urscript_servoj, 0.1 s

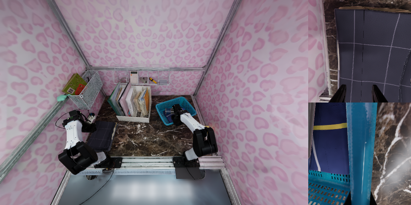R joints 11 87 58 -46 3 81, 310 -252 83, 27 -1 -96, -90 -35 -25, 11. L joints 37 73 64 -67 4 37, 212 445 153, 23 8 -97, 0 -100 -8, 37. Camera -120 -58 884, 64 0 -76, -1 -100 -1
servoj([0.1985, 1.5132, 1.0128, -0.7956, 0.0607, 1.4074]) # right
rq_move(224) # right
servoj([0.6434, 1.2765, 1.1191, -1.1681, 0.0765, 0.6420]) # left
rq_move(154) # left

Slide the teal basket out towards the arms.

servoj([0.2043, 1.4871, 1.0009, -0.8283, 0.0637, 1.4016]) # right
rq_move(255) # right
rq_move(152) # left
